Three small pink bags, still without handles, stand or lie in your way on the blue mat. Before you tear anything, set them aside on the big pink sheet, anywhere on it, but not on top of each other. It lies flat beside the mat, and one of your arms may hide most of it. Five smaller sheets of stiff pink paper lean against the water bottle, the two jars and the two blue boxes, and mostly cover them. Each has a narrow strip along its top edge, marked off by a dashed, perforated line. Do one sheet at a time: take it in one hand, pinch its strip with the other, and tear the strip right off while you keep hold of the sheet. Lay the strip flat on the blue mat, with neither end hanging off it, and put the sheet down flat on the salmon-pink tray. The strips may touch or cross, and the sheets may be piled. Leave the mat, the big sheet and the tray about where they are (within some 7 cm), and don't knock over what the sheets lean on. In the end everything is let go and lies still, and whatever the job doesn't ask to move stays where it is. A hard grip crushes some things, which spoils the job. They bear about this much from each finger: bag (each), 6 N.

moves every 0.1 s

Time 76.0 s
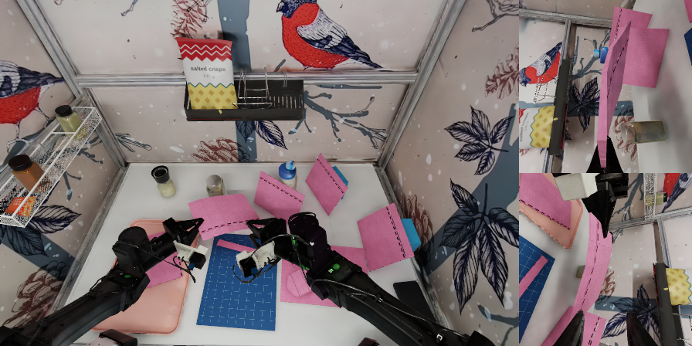C548 R492653343424531558489407536041 L458663357571511569499599486002

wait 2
R495507501503495506500
R491513502506491512500
R487521502508487516500
R483522499509484519500
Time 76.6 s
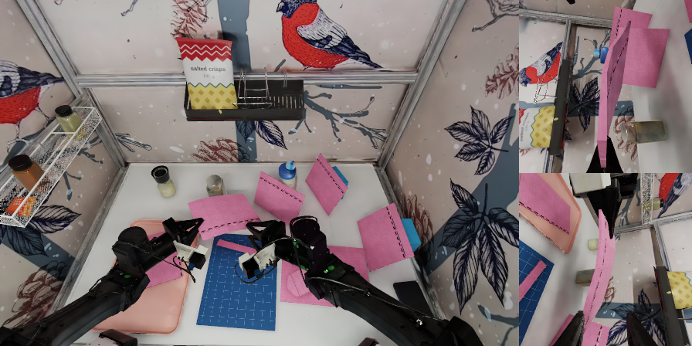C548 R490661345419524554494406533041 L458663357571511569499599486002

R479510499512483523500
R477501498515483525500
R473492499514486522500
R471485499513489518500
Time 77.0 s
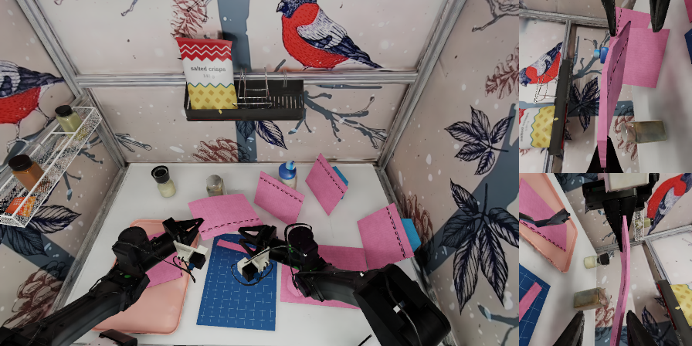C548 R483670348410508543505404527041 L458663357571511569499599486002

R475478499510493514500
R476476500508496510500
R483483499505498507500
R487493499502499504500
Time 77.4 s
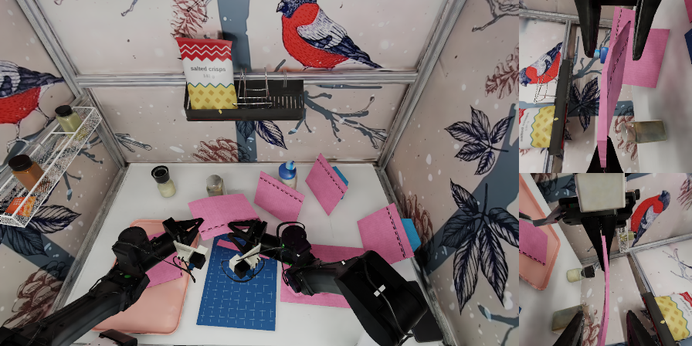C548 R476664349408495539513403518041 L458663357571511569499599486002

R491501500
R493502501
R495502500
R497502500
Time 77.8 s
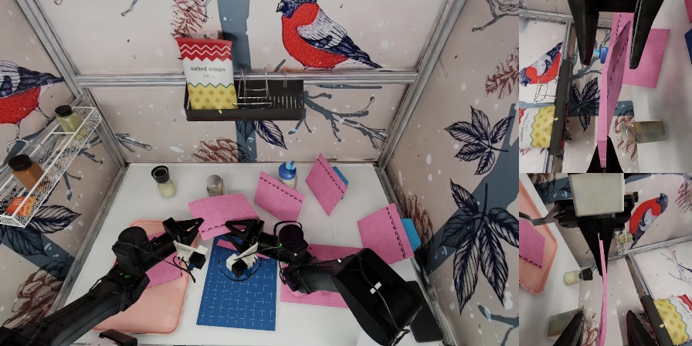C548 R475663350408494538513402518041 L458663357571511569499599486002

R498504500
R498504500
R498504500497501500460
R498504500497501500460
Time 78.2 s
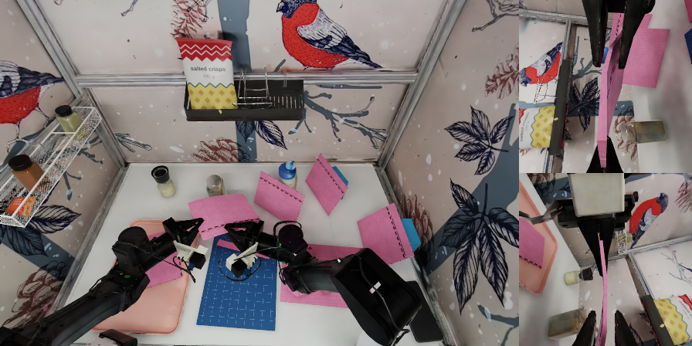C548 R474663350408494538514403518011 L458663357571511570499599486002

R498504499498501500481
R499504499
R499504499
R499504499
